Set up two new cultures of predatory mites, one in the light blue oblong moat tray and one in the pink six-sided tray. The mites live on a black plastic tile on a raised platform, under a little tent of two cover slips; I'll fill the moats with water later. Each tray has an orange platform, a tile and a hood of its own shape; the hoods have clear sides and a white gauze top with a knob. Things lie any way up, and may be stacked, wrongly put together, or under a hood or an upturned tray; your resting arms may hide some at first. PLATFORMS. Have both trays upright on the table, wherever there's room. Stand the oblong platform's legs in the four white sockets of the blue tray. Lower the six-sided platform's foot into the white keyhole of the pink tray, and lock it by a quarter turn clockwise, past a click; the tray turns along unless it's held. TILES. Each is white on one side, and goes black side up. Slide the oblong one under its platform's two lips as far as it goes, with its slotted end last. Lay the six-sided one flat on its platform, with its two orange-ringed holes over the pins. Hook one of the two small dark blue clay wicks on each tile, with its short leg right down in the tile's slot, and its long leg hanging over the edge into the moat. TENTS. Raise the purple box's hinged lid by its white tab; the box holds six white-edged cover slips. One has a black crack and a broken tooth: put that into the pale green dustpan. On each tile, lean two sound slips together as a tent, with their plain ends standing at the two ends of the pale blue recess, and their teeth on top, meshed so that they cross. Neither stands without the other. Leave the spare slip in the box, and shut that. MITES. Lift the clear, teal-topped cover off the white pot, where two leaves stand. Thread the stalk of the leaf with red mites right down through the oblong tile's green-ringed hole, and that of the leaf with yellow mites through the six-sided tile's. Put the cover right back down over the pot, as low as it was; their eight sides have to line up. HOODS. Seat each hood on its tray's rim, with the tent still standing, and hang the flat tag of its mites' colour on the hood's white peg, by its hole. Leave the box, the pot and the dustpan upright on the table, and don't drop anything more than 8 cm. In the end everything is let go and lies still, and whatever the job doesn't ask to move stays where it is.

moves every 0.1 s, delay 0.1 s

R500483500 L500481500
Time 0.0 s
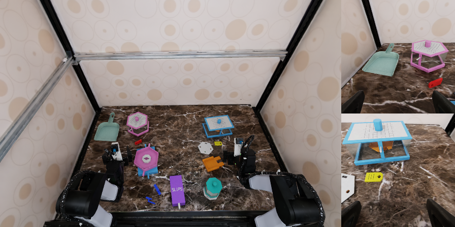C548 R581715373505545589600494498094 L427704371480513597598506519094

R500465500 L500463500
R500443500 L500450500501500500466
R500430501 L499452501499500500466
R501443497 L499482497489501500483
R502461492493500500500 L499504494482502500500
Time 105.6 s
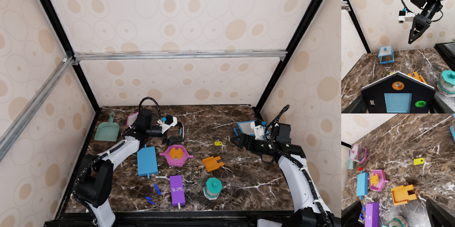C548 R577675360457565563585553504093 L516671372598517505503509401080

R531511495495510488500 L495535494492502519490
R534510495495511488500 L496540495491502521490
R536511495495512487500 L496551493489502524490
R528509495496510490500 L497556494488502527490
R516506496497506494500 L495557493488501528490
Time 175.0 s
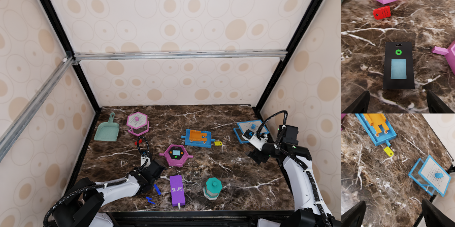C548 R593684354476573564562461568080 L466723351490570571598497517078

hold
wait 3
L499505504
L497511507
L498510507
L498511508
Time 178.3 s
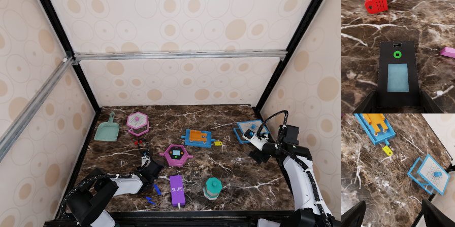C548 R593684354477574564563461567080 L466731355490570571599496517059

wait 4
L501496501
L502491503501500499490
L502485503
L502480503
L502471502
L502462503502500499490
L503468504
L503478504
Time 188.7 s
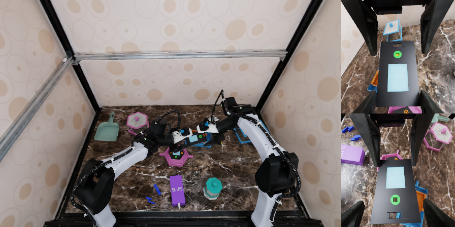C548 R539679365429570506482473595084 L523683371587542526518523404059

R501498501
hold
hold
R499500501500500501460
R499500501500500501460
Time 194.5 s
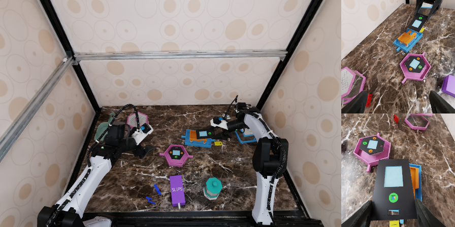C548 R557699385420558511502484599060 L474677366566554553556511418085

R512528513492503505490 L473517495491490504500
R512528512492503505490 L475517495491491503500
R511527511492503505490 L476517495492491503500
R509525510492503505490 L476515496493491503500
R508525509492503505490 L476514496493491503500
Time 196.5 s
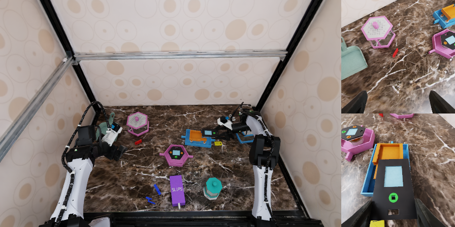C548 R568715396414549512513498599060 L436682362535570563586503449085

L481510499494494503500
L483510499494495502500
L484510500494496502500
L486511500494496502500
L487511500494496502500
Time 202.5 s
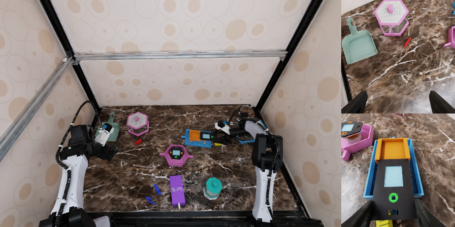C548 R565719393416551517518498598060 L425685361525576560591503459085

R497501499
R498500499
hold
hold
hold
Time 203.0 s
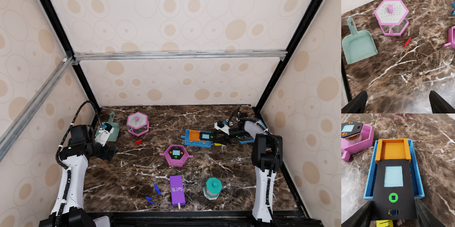C548 R564719392415551517518498598060 L425685361525576560591503459085

hold
R495500501
R489501502
R484501502
R481500502500499501490
R481500503
R483500504
R490500504
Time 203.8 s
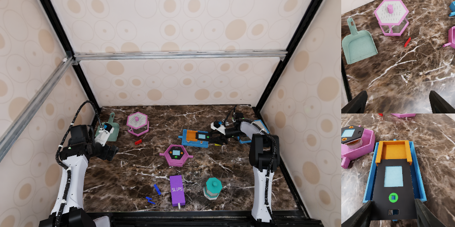C548 R557720393414549515516498599060 L425685361525576560591503459085

R491500504500502500490
R492500504
R491500503
R493500503
R493499503
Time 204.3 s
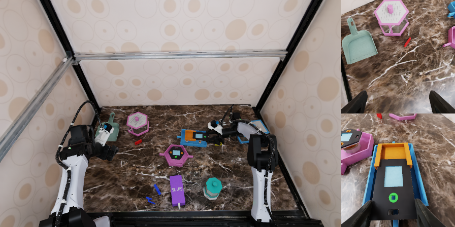C548 R554720394413547516517498599060 L425685361525576560591503459086

R493500503
R492500503500501499490
R493500503
R495500503
R498500502
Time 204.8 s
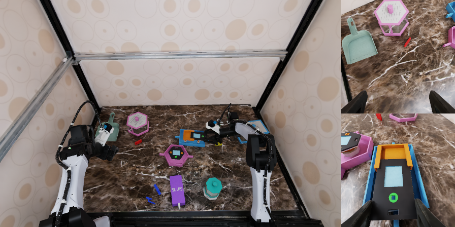C548 R550720394413547515517499599060 L425685361525576560591503459086

R500500502
R501500502
R501500502
R501500502
R501500502
hold
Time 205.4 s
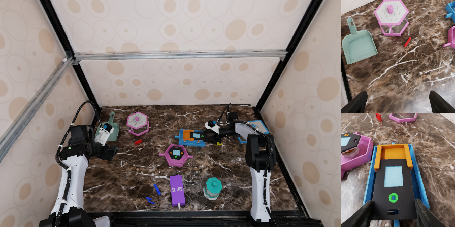C548 R550720394413547515517499599060 L425685361525576560591503459086

hold
hold
hold
hold
hold
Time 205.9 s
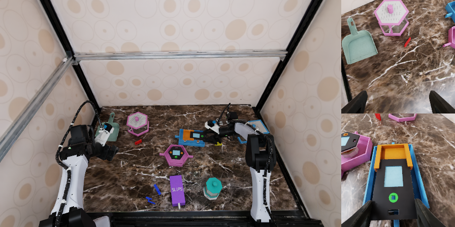C548 R550720394414548516517499598060 L425685361525576560591503459086

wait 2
R497500501
R494500501500499500490
R492500501
R490500501500498499490
R488500502
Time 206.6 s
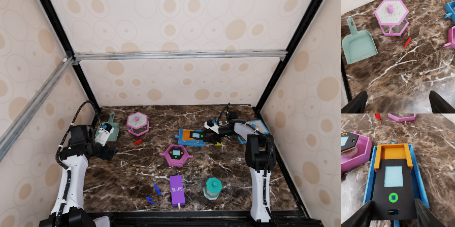C548 R549720395414548516517498598060 L425685361525576560591503459086

R488500502500498499490
R491501501
R492501502499498500490
R491501502
R492502502
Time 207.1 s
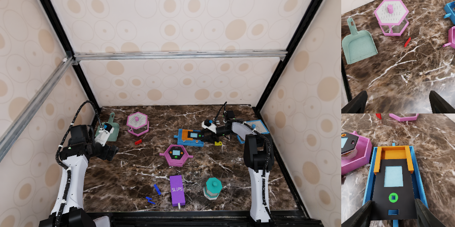C548 R546719395415550515516496599060 L425685361525576560591503459086

R493504500498498501490
R495504500498498502490
R497504501498499502490
R497506500498499502490
R497507500498499502490
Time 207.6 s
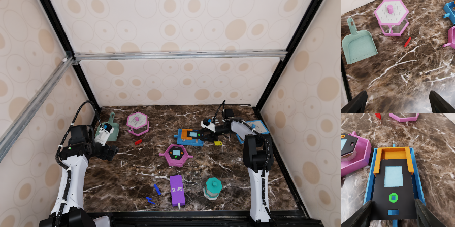C548 R545718396416552515515496599060 L425685361525576560591503459086

R497506500498499502490
R497506499498499502490
R497503498498499502490
R498502498
R498502498
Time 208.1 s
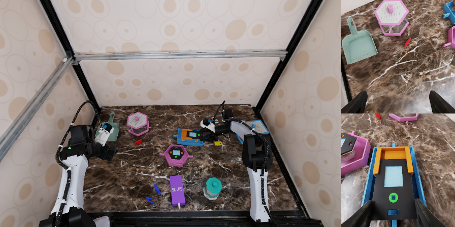C548 R545719396415551514515497599060 L425685361525576560591503459086

R499502498
R499501498
R499501498
hold
hold
hold
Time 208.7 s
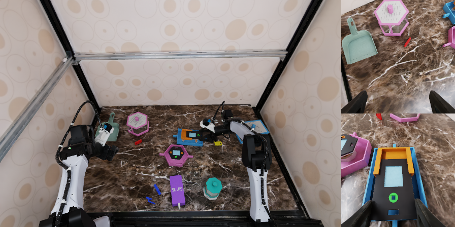C548 R544719396415550513514498599060 L425685361525576560591503459086

hold
hold
R501501500500500500514
R501501500500500500512
R501501500500500500510
hold
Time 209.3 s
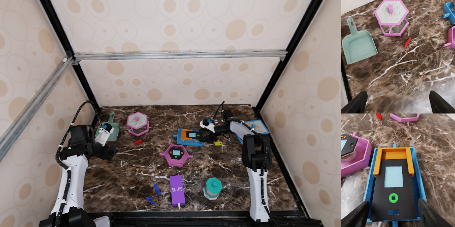C548 R544719396415550513514498599070 L425685361525576560591503459086

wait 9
R506500500
R511500500
R510500500
R512499501501500501500
R511498502
R510496502502500502500
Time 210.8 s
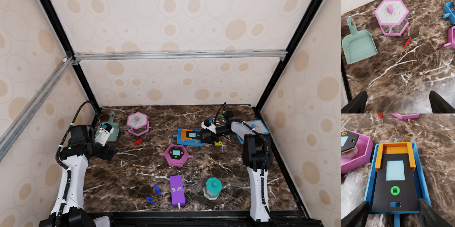C548 R547721395415550512514499599070 L425685361525576560591503459086

R510496502
R510496501
R510497501
R507497501
R504496502
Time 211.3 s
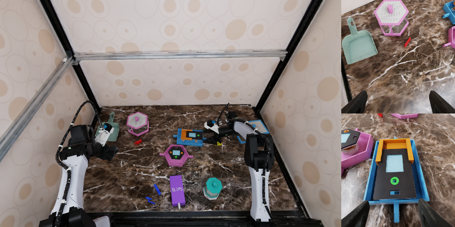C548 R550721395414549513514499599070 L425685361525576560591503459086

R502495503
R501495503
R501495503
R501494504
R501494504
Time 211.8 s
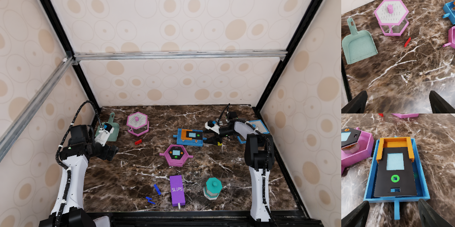C548 R551721394414549513514499599070 L425685361525576560591503459086

R501495503
R501498501
hold
hold
hold
R500500500500500501460
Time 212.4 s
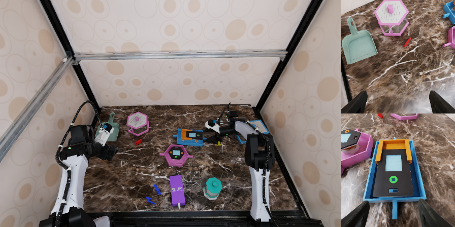C548 R551720395414549513514498599070 L425685361525576560591503459086

R500500500500500501460
R500500500500500501460
R500500500500500500468
R500501500500500500477
hold
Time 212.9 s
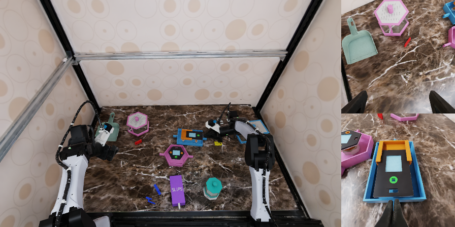C548 R551720395413548513514498599000 L425685361525576560591503459086

hold
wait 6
R495501500
R491501500
R488501500
R488500500
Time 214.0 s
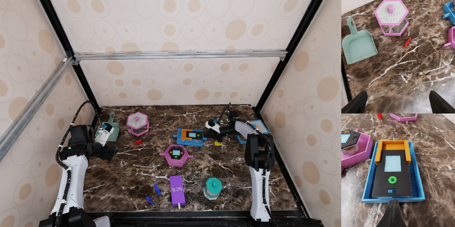C548 R551720396413548514514497599000 L425685361525576560591503459086

R485499500
R483499499
R484498499
R485498500
R488497501
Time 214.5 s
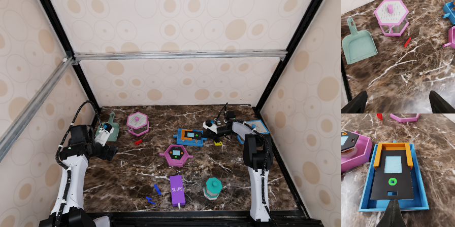C548 R547721396413547513514497599000 L425685361525576560591503459086

R489497501
R489497501
R490497500
R491497500
R494498500
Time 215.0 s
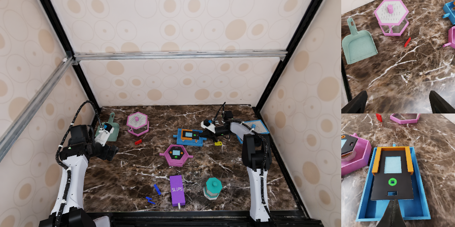C548 R544721396413547513514498599000 L425685361525576560591503459086

R495498500
R496498500
R496498500
R496498499
R498498500
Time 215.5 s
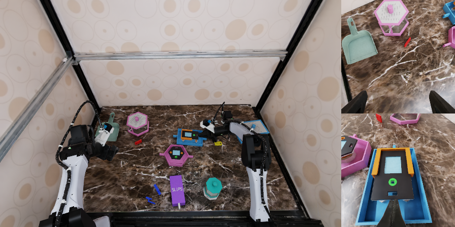C548 R543721396413547513514498599000 L425685361525576560591503459086

R500497500
R501495502
R501495502
R501494501
R500494501
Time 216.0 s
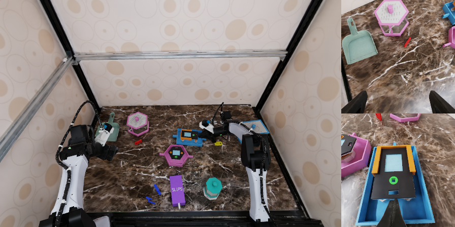C548 R543722396413548513515499599000 L425685361525576560591503459086

R500494501
R500494501
R500495501
R500497500
hold
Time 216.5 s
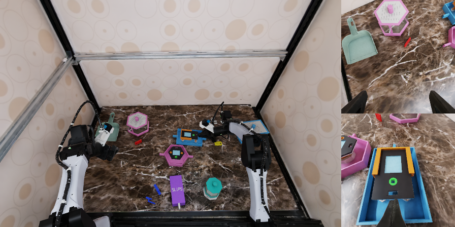C548 R543720396414548514515498599000 L425685361525576560591503459086

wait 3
R510495499
R519489499
R524486498499500499526
R525482500500500498526
R524481499500500494518
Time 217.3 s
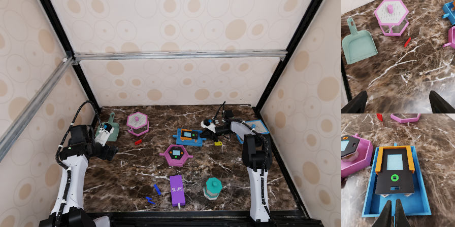C548 R546718395414549513515499599015 L425685361525576560591503459086

R520483497500499489500
R518490496499499486500
R519497496498499484500
R517507495497499486500
R514513495497499489500
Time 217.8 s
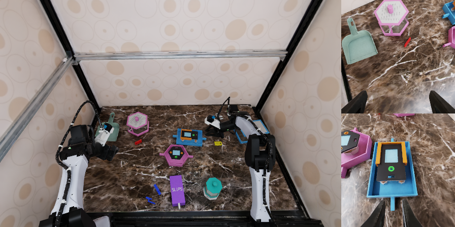C548 R553713396421559514515497599025 L425685361525576560591503459086

R511517495497499492500
R509518496498499494500
R507518497498500495500
R507520497498500496500
R507519498498500496500
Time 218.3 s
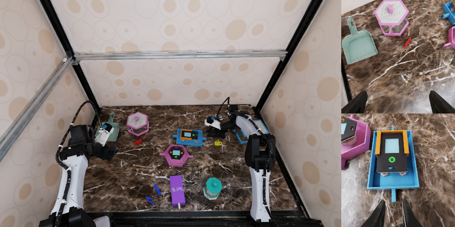C548 R555715395426566513514497599025 L425685361525576560591503459086

R506515500499499497500
R505512500
R504512500
R504511500
R504511499
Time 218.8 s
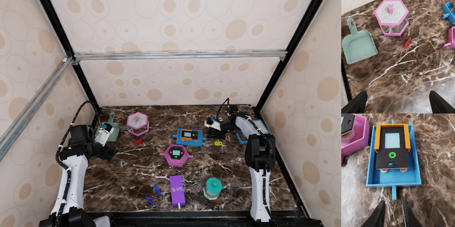C548 R555717395427567513514497599025 L425685361525576560591503459086

R503511499
R503511499
R503511499
R502510499
R501510499
R500508499
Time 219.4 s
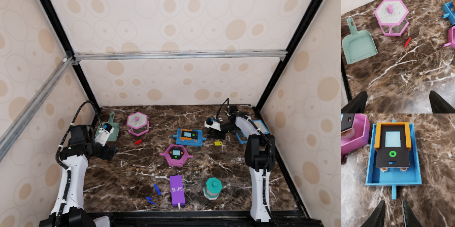C548 R556719395427568512513497599025 L425685361525576560591503459086

R500504500
hold
R500497501
hold
hold
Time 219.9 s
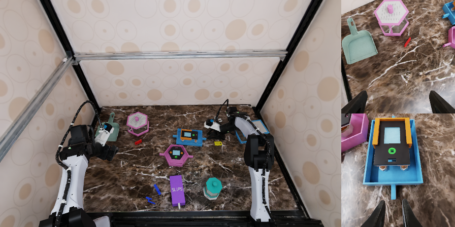C548 R556720395428568511513497599025 L425685361525576560591503459086

hold
R496505500
R493510500
R492514500
R493515499
R492515499
R491515500
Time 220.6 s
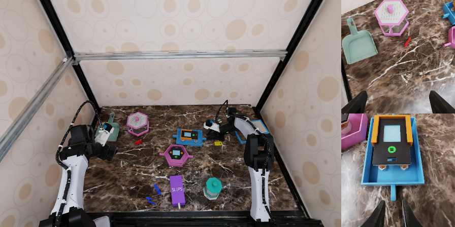C548 R555722395428568512513496599025 L425685361525576560591503459086

R492515499
R492516499
R492516499
R493515499
R494512499
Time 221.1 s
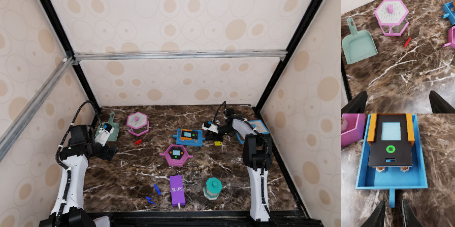C548 R553725396427568512512496599025 L425685361525576560591503459086

R496510498
R496508498
R497507498
R497507498
R497507498
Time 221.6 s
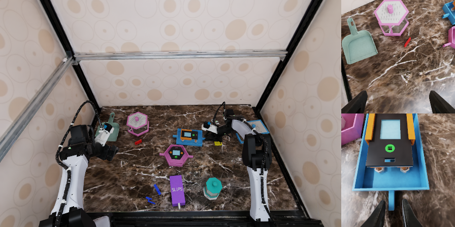C548 R553726396427568512513496599025 L425685361525576560591503459086

R497506498
R497505498
R499503499
hold
hold
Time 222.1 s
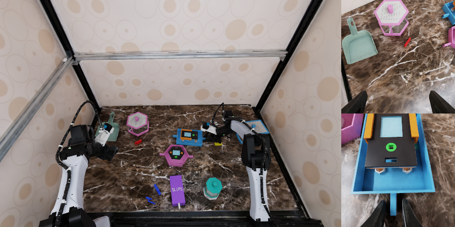C548 R552727395428568511513498599025 L425685361525576560591503459086

hold
R501499500500500500475
R501499500500500500475
R501499500500500500490
R501499500500500500493
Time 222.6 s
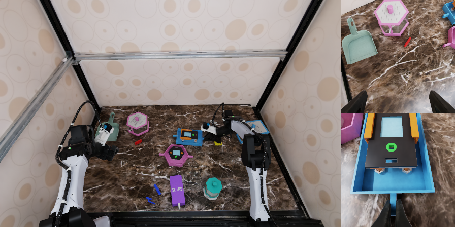C548 R552727395428568511513498599008 L425685361525576560591503459086

R501499500500500500493
R501499500500500500493
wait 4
R507499501
R513499502
R517499504
R522499504500499500493
R523500504
R521500502500498500493
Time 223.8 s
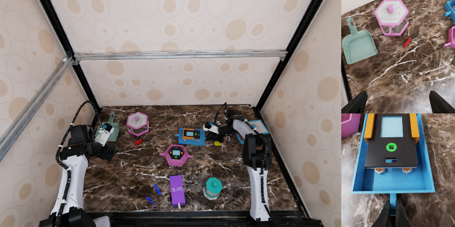C548 R557727397428568512514497599008 L425685361525576560591503459086

R513500499
R511500498500497500493
R510499499500497500493
R511499500
R510500499
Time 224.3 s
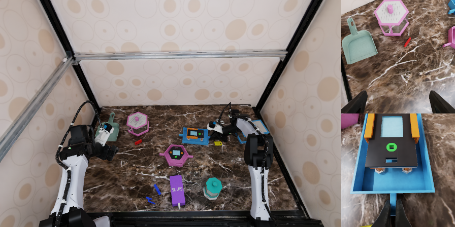C548 R562727397428568511512497599008 L425685361525576560591503459086

R510500499
R510499499
R510499500
R511499500499498500493
R508500499
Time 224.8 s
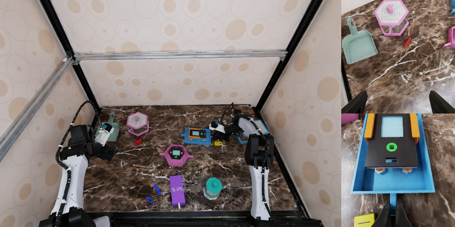C548 R565727398428568510511497599008 L425685361525576560591503459086

R505500498
R503500497
R502500497
R502500497
R502500497
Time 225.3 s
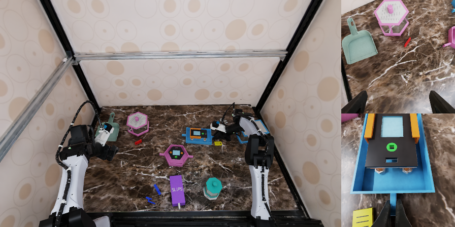C548 R566727398428568509510497599008 L425685361525576560591503459086

R501500498
hold
hold
hold
hold
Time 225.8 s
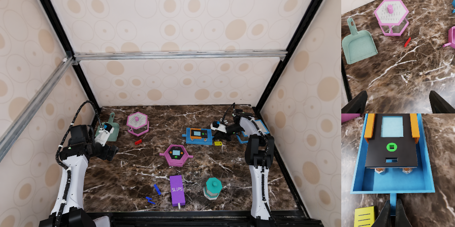C548 R567727397428568509509497600008 L425685361525576560591503459086

R500500500500500500514
R500500500500500500512
R500500500500500500509
hold
R500499502
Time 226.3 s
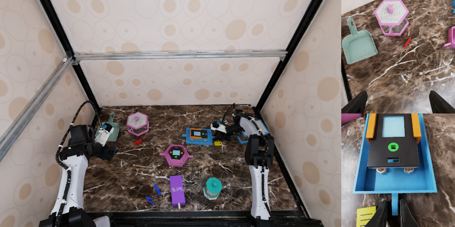C548 R567727397427568508509499600019 L425685361525576560591503459086

R500499502
R500499502
R500499502
R500499502
hold
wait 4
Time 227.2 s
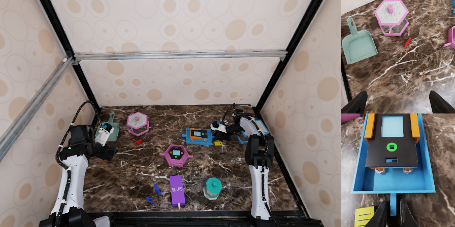C548 R567727397428568508509498600019 L425685361525576560591503459086

hold
R501497501 L512504493500498499460
R502495502501500500500 L524508485500497499460
R502493503 L527510482500495499460
R503493501 L527509480501493499480
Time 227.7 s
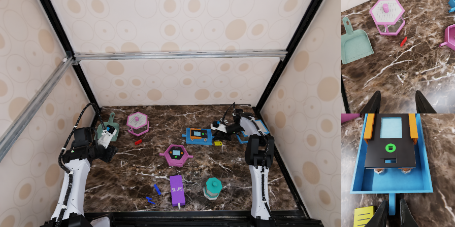C548 R567727398428568509509497599019 L431687358526575560591502458042

R504492499 L525510482501490499490
R505492498 L527512480501488499500
R504494497 L516508488500489499500
R506488496 L513507489501487499500
R509485494 L515509488500486499500
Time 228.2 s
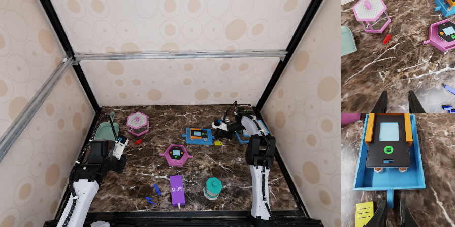C548 R568724399428568510510495599019 L444689349525574563592502461027

R512478493498500501500 L525513481500487499500
R513476491499502500500 L526511479501485499500
R512479486500504499500 L522510480501483499500
R509478482501505498500 L520511481501481499500
R505473491504503497500 L506509490501482500500
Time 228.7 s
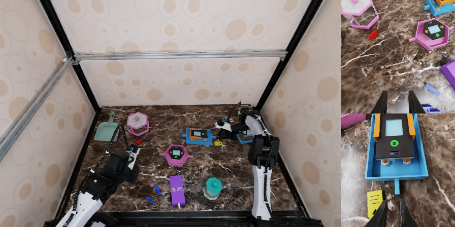C548 R573722393428569508513502599019 L461693338525573564594499465027

R505469500508504497500 L505510489501481501500
R506474500507505497500 L507512487501480501500
R507480494505506497500 L518515480500483501500
R507482498504505498500 L507513488500484502500
R507480499506505497500 L504513490501482503500
